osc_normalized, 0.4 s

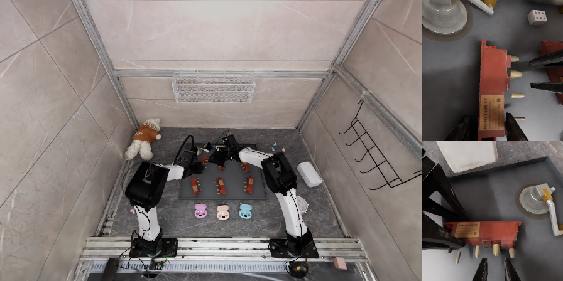R 447 61 48, 18 74 -65, 97 -25 -2, 18. L 406 123 25, 52 -39 -76, -20 -92 33, 37. Camera -121 62 902, 64 0 -77, 0 -100 1

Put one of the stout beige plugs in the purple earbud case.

[0.000, 0.000, 0.000, 0.000, 0.000, 0.000, 0.64, -0.003, 0.004, -0.004, -0.005, -0.006, 0.004, 0.20]
